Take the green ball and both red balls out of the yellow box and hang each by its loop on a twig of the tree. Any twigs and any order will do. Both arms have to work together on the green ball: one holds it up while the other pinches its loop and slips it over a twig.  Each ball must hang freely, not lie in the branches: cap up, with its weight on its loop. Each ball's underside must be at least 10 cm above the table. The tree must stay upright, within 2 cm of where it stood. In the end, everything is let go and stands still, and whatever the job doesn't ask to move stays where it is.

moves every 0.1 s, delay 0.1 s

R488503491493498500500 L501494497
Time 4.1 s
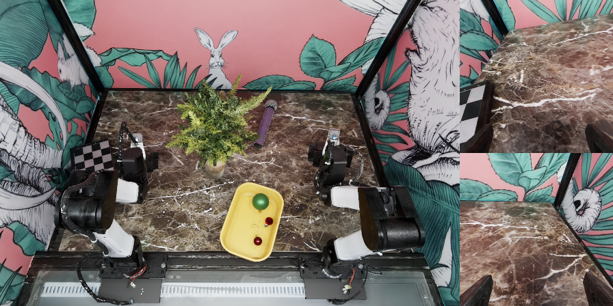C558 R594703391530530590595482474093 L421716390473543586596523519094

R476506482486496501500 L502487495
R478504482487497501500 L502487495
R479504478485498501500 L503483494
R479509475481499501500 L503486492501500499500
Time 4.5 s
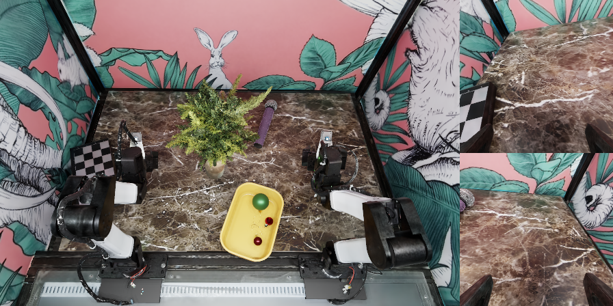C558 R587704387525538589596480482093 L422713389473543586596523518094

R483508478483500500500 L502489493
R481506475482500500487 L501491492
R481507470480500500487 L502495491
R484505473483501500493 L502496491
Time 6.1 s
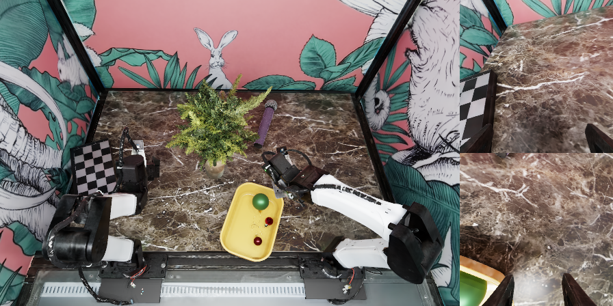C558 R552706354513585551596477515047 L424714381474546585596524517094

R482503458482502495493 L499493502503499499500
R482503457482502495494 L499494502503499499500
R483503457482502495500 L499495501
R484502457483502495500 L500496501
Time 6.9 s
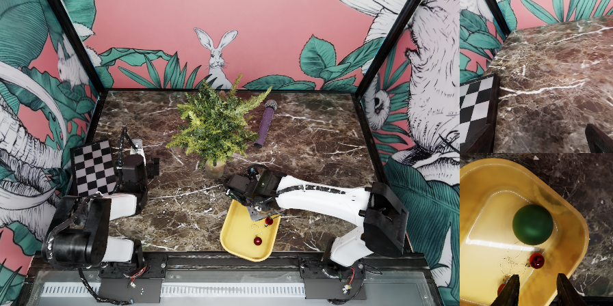C558 R532709331514596523594480528039 L424712382473543586596522519094

R492500464485503493500
R496499469487502493500
R502498477490502493500
R504498481490502493500
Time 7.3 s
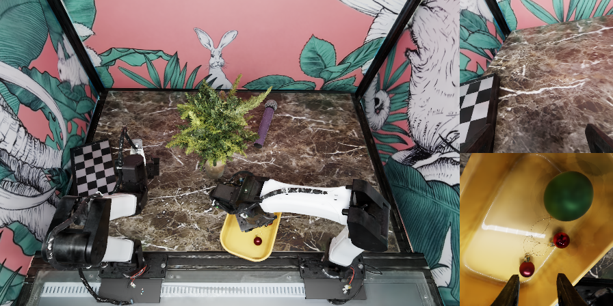C558 R526711322515598511593482531039 L424712382473543586596522519094

R505499483490501493500
R504499483491501493500
R505499484491500493500
R505499485492500493500
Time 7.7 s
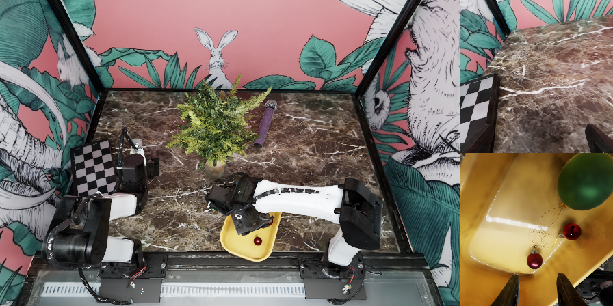C558 R524712318517599503593483532039 L424712382473543586596522519094

R506499486492500493500
R506499486492500492500
R506498487493500493500
R508497490495500493500
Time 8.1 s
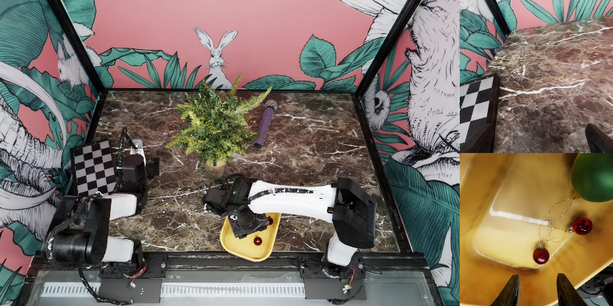C558 R522713315518598497593484533039 L424712382473543586596522519094

R510495492496500493500
R511495494497500493500
R511495495497500494500
R511496495498500494500
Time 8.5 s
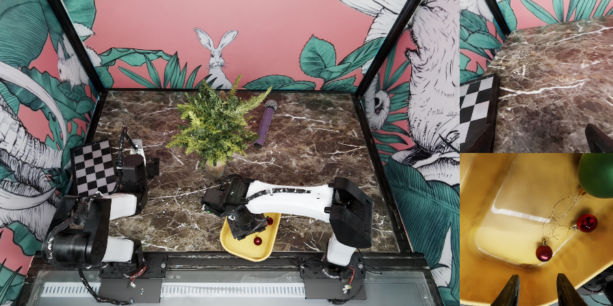C558 R521713314518598495593484533039 L424712382473543586596522519094

R511496495498500494500
R510496496498500494500
R508497497499500495500
R505499498499500497500
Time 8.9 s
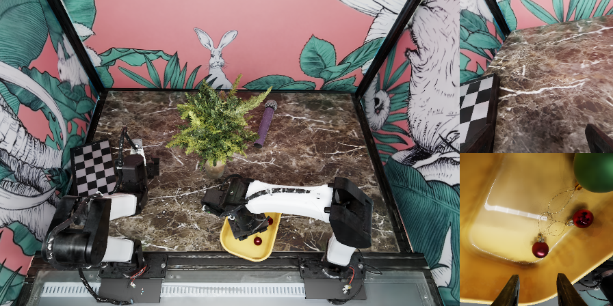C558 R523712314522597494592482534039 L424712382473543586596522519094

R503499499
R501500500
hold
hold
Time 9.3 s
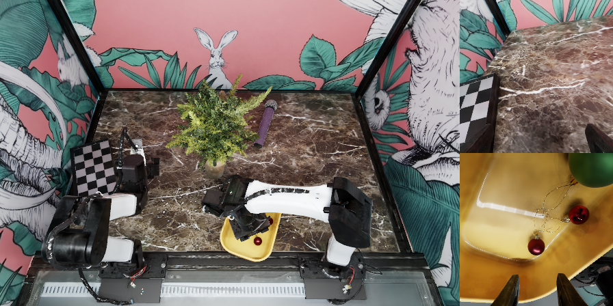C558 R524712313524597493592480534039 L424712382473543586596522519094

hold
R502512498
R505522495
R505522495
R503522495500501501500
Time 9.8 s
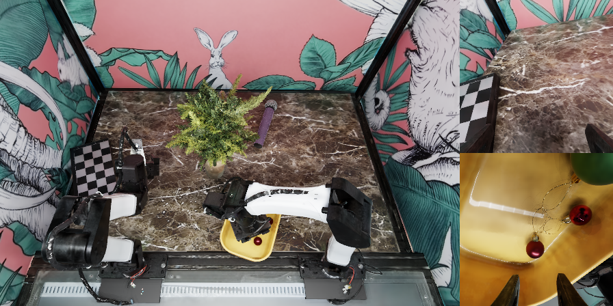C558 R527716312526596493591478534039 L424712381473543586596523519094

R498520497500502503500
R500522497500502503500
R500519497
R499517498
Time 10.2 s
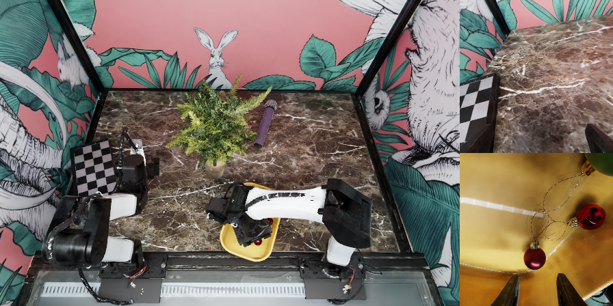C558 R528721311525596492592479533039 L424712381473543586596523519094

R499515499
R500515499
R501514499
R501514499
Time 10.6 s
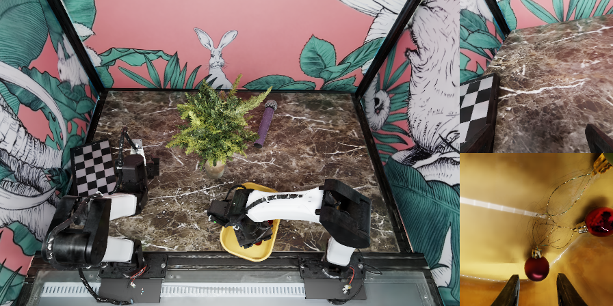C558 R528724311524597492592480532039 L424712381473543586596523519094

R501514499
R501511499
R500508499
R499506500
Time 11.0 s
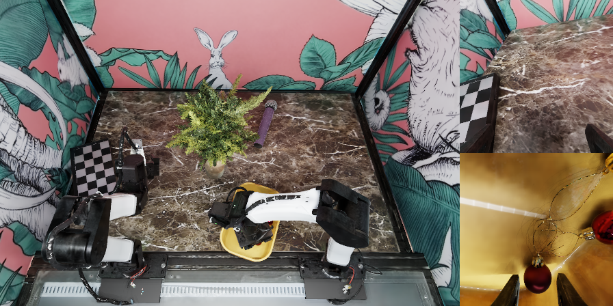C558 R528726311524597492592480532039 L424712381473543586596523519094

R500505499
R501505499
R501505499
R501504499
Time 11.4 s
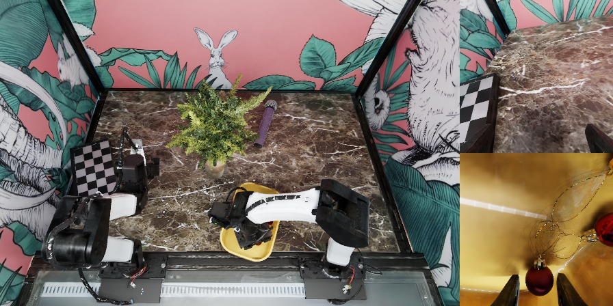C558 R528727311523597492593480532039 L424712381473543586596523519094

R500502500
hold
hold
hold
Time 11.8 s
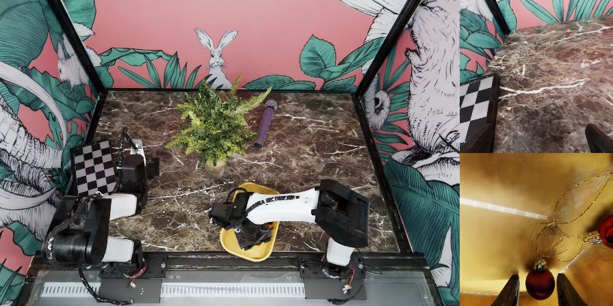C558 R528727310523597492593481532039 L424712381473543586596523519094

hold
R501500500500500499482
R501500500500500499482
R499498500500499500491
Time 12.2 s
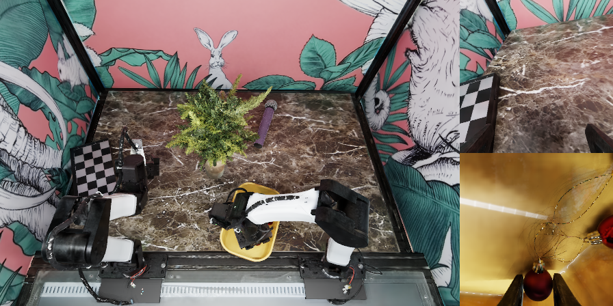C558 R528727310523597492593481532029 L424712381473543586596523519094

R496496501500500500495
R496491501500500500495
R495486502500500500495
R490473503500500500505
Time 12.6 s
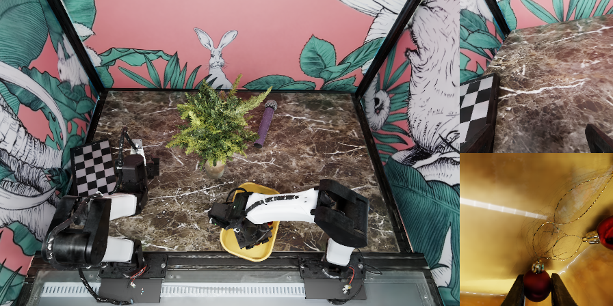C558 R527727311523597492593480532026 L424712381473543586596523519094

R487461504
R486459507507499501500
R490463509514499500500
R493469513521499500500
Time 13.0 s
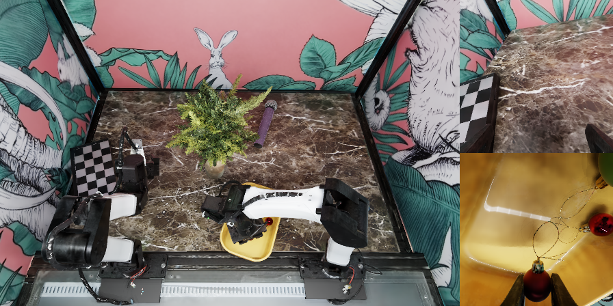C558 R521718312520598495593482532026 L424712381473543586596523519094

R490468519525500502500
R485467525528501505500
R482465528530501506500
R480464529531501506500
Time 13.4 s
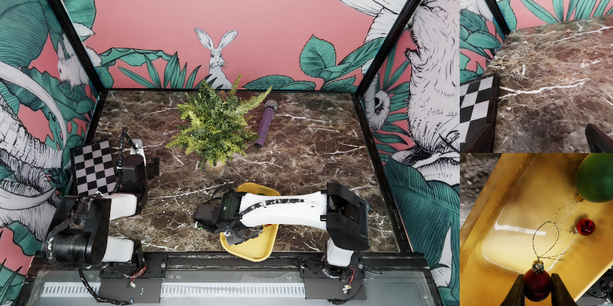C558 R517712315520597515592476530026 L424712381473543586596523519094

R479463529531501506500
R479465529531501506500
R479467529531502505500
R478469528531502504500
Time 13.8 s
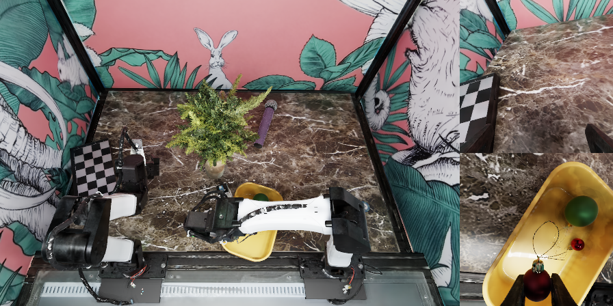C558 R510703321513589543594475524026 L424712381473543586596523519094

R476468528532502504500
R475466528532501504500
R475465528532501504500
R475464529533502505500
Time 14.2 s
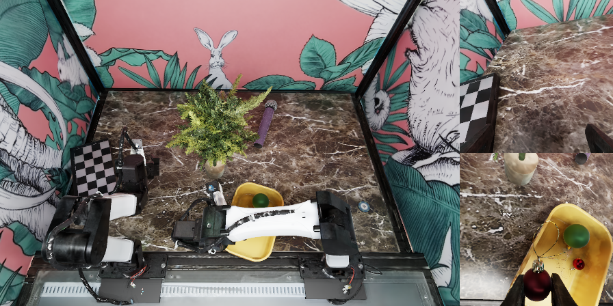C558 R502698327511575565595472517026 L424712381473543586596523519094

R476463529533502505500
R482468526528502504500
R488472522523501503500
R492476517519501503500
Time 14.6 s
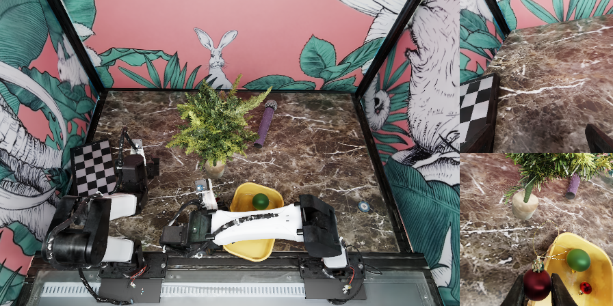C558 R496693332510560579595472509026 L424712381473543586596523519094

R493478515516500503500
R493479514515501503500
R492480514514501503500
R492482513512501503500
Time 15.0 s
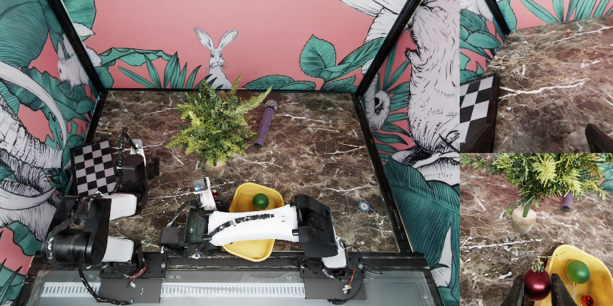C558 R494690335510551585596472506026 L424712381473543586596523519094

R495484510510500502500
R497485508508500502500
R497486507507500502500
R497487506506500502500
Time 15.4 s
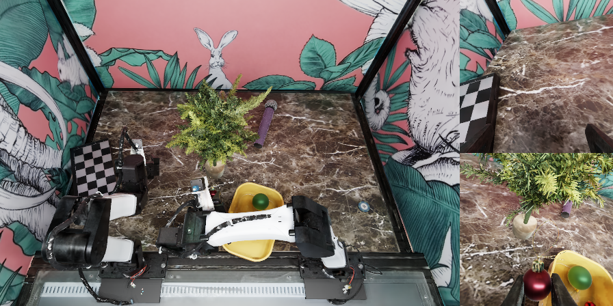C558 R493689336510547588596472505026 L424712381473543586596523519094

R497488506506500502500
R498490505505500502500
R499493504503500501500
R499496503
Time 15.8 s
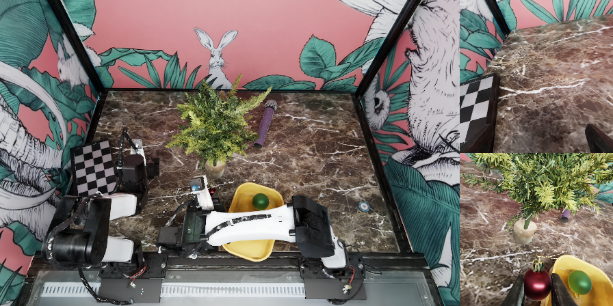C558 R493687337509543590596472504026 L424712381473543586596523519094

R499497502
hold
hold
hold
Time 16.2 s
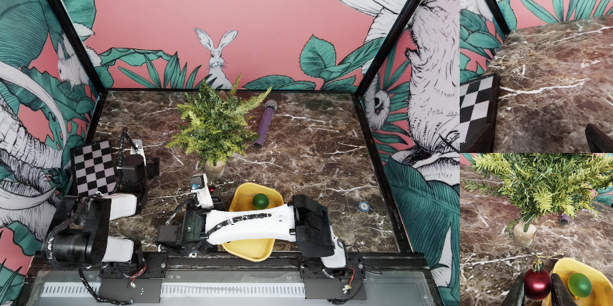C558 R492686338509542590596473503026 L424712381473543586596523519094

hold
R501501503
R502502506
R503502509
R504502510
R504500509
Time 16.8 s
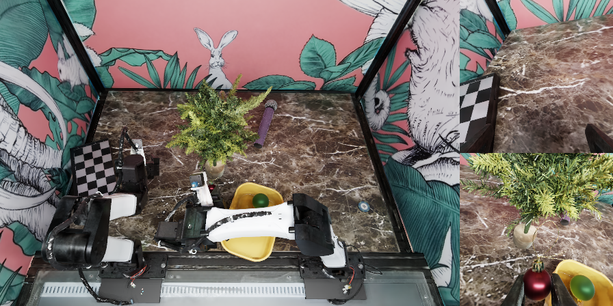C558 R492687340509542590596473503026 L424712381473543586596523519094

R503498508
R503496506
R503494505
R503493505
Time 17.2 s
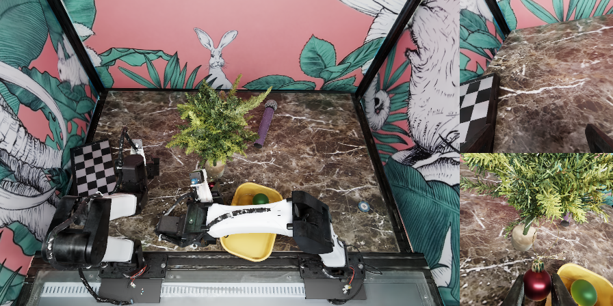C558 R492689343510542590596472503026 L424712381473543586596523519094

R503493505
R504494505
R504494504
R504494504
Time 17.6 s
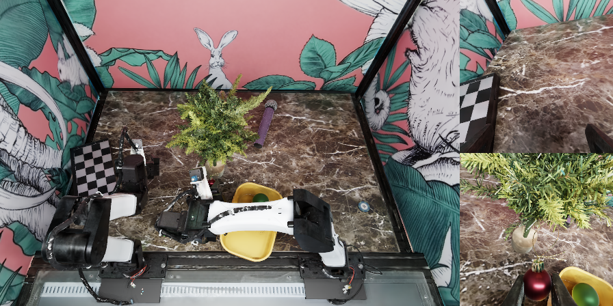C558 R492689345510542590596472503026 L424712381473543586596523519094

R504493504
R504494505
R504494505
R504494506
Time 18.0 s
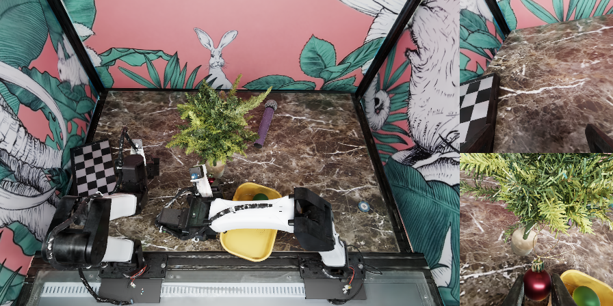C558 R492689346510542590596471503026 L424712381473543586596523519094

R504494507
R503494504
R503493502
R503493499
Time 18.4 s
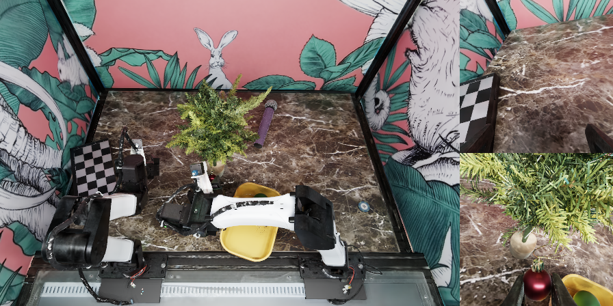C558 R492689349510542590596471503026 L424712381473543586596523519094

R503494498
R504494498
R504494498
R503494498
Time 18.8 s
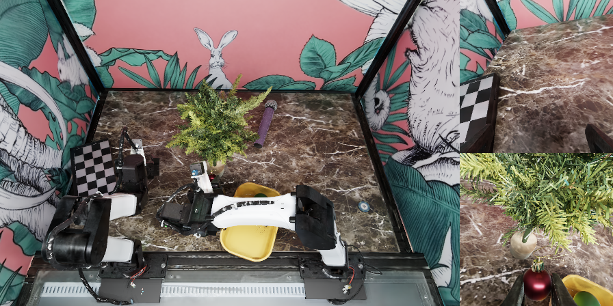C558 R492688349510542590596471503026 L424712381473543586596523519094

R501497499
hold
R500503499
R500503499
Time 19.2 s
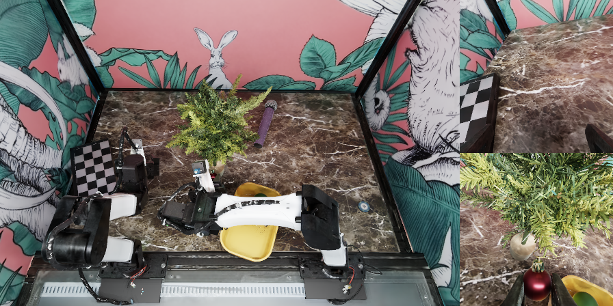C558 R493687349509542590596473503026 L424712381473543586596523519094

R499502499
R499502499
R499502499
hold
hold
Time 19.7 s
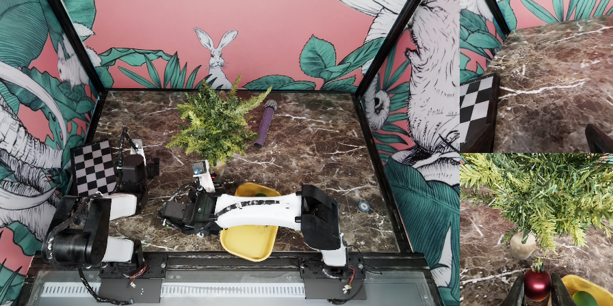C558 R493687349509543590596473503026 L424712381473543586596523519094

hold
R499501501
R498500502
R497500503
R497500504
R497500505
R497500506
R497500506
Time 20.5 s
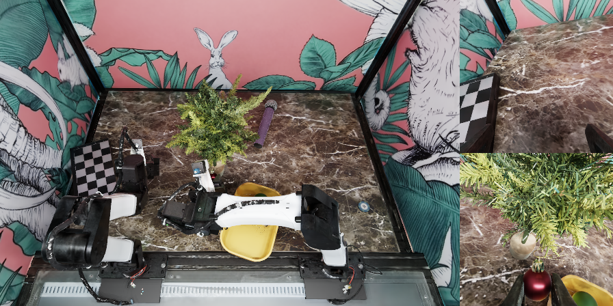C558 R493687349509543590596472504026 L424712381473543586596523519094

R497500506
R497500506
R497501506
R498501506
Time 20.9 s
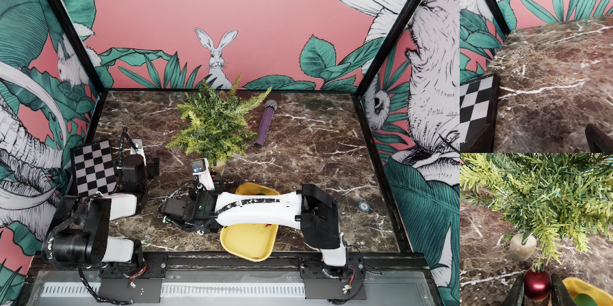C558 R493687350509543590596472504026 L424712381473543586596523519094

R498501506
R498501505
R499501504
R499501502
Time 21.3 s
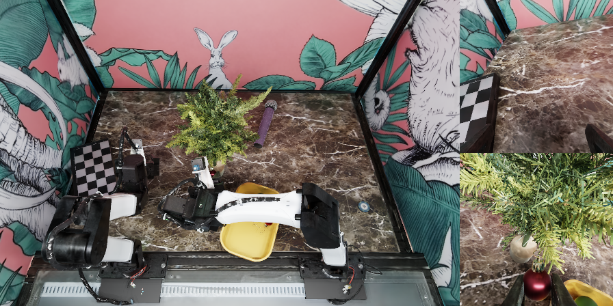C558 R492687351509543590596473504026 L424712381473543586596523519094

R499501502
R499501502
R499501502
R499501502
R500501502
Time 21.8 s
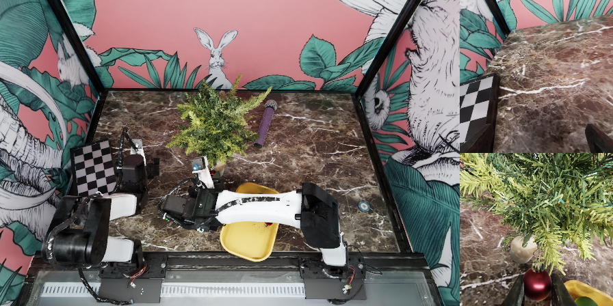C558 R492687351508543590596473504026 L424712381473543586596523519094

hold
hold
hold
hold
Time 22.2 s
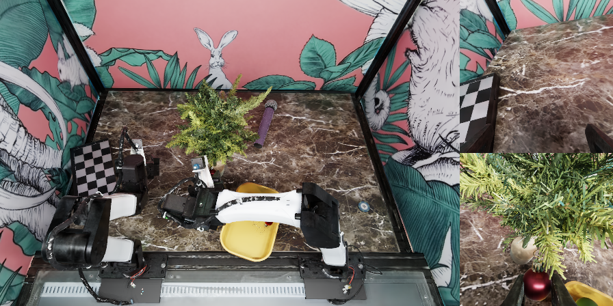C558 R492687352508543590596473504026 L424712381473543586596523519094

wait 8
R500502502
R500502504
R499501506
R499500507
R499502505
R498504503
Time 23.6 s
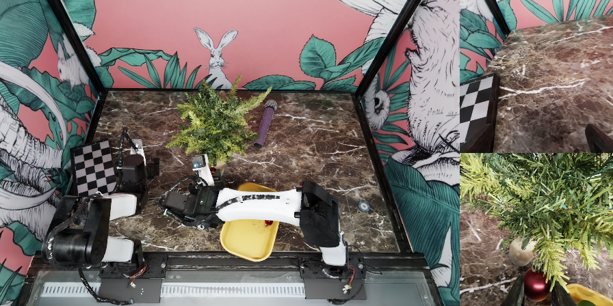C558 R492687354509543590596473503026 L424712381473543586596523519094

R498505501
R498504501
R499503501
R499502501
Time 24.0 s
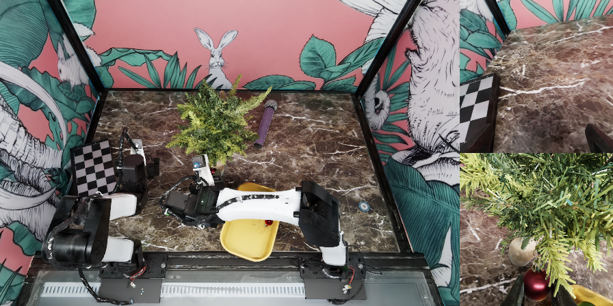C558 R492689354509543590596472504026 L424712381473543586596523519094

R499501501500500501520
R499501501500500501520
R499501500500500501513
hold
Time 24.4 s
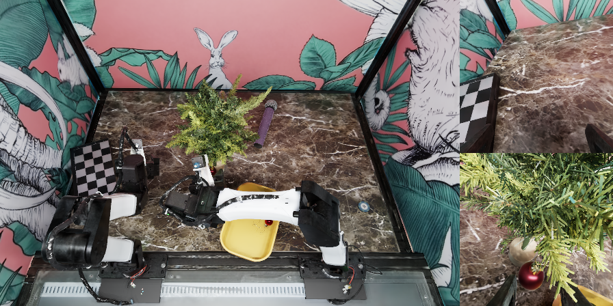C558 R492689354509543590596472504044 L424712381473543586596523519094

hold
hold
hold
hold
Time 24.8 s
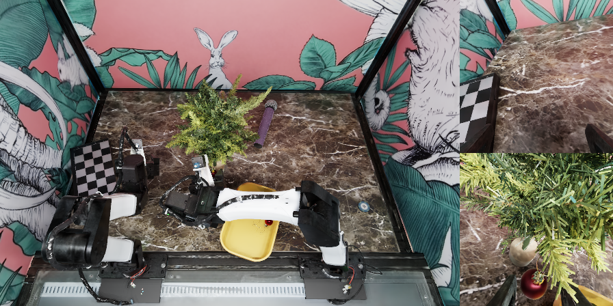C558 R492689354509543590596473504045 L424712381473543586596523519094

hold
hold
R499494487 L501496497
R497487473 L502492494
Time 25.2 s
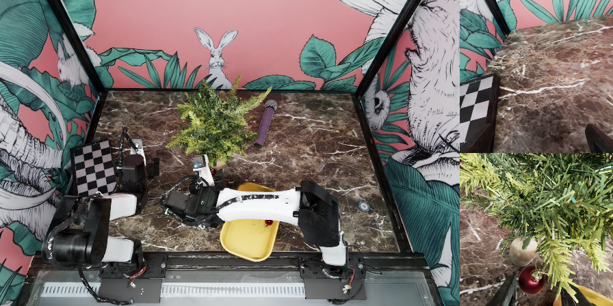C558 R492689354509543590596473504045 L424712381473543586596523519094

R497487475 L502492494
R497486472500498498500 L501493492
R502488475500498494500 L501499489
R505491481498493489500 L501500487
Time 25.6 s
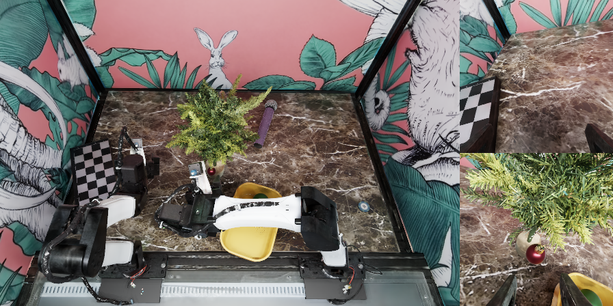C558 R490686346506544590596474506045 L425709380474542587596522518094

R505493486496488486500 L501500485
R507497489494484482500 L500501485
R508493491493482483500 L500502485
R506489491492480485500 L500503485498498500500
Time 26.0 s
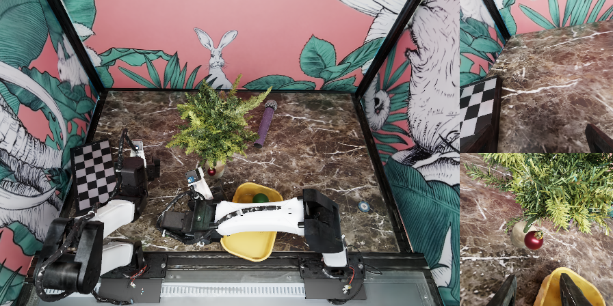C558 R493687342505547588590459517045 L426707377474541587596522517094

R505490491492479485500 L500504484498498500500
R505493492492479485505 L499504488498498500500
R505496493492478484505 L498504492498498500500
R506498494492478484505 L497505495498498500500
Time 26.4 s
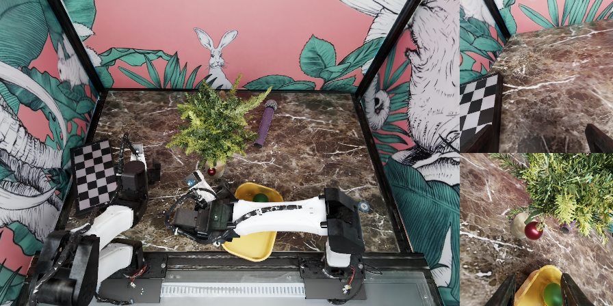C558 R496687340497554584576447537048 L427706374474542587596523517094

R507498495492478485500 L498504496
R508498496493478486500 L498503496
R508499496493478486500 L498503497
R508500496493477486505 L498502497
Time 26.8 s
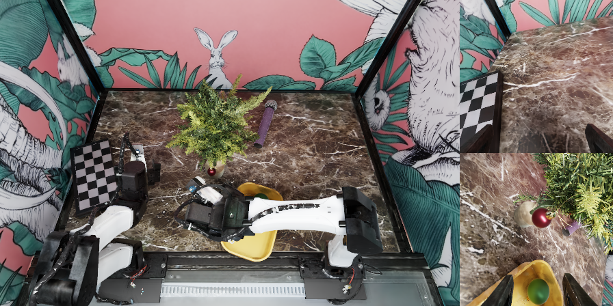C558 R500689338492562578557439555051 L427707374474543587596523517094

R507500496492477486505 L499501498
R508501496492477486505
R509501496492477487500
R510503495492476487500
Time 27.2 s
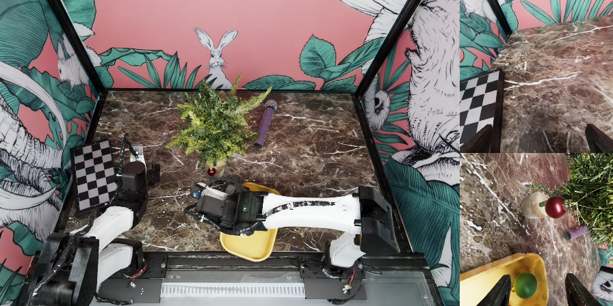C558 R505691338488570570534436569057 L427707373473543586596523518094

R511503495492476487500
R510503495493476487505
R510504495493476487505
R511505495492475487505
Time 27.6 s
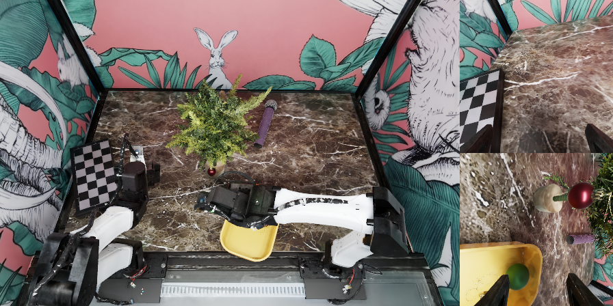C558 R510694338486578562509439579060 L427707373473543586596523518094

R512506495492475486500
R514506495492475486500
R515507493492475486500
R516508493492474486500
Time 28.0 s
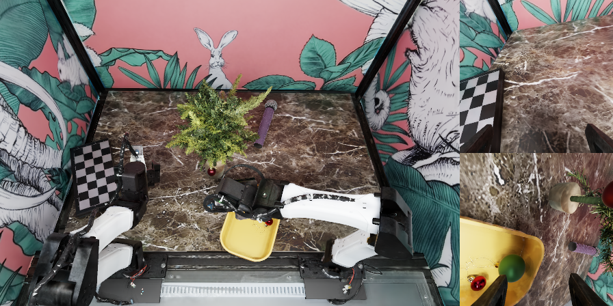C558 R515697339487584553483446582064 L427707373473543586596523518094

R516508493492474486500
R516508493491474486500
R516508493491474486500
R517508493491474486500
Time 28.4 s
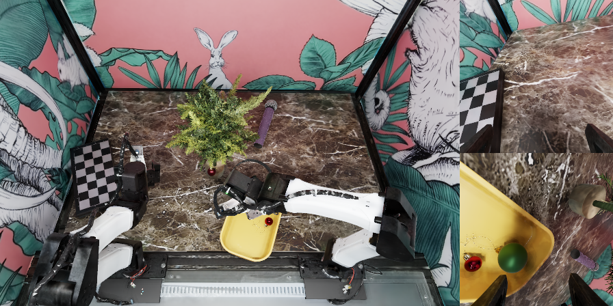C558 R521701339490590542455458579064 L427707373473543586596523518094

R518509493491474486500
R517510493491474486500
R517510493491475486500
R512508493493480490500
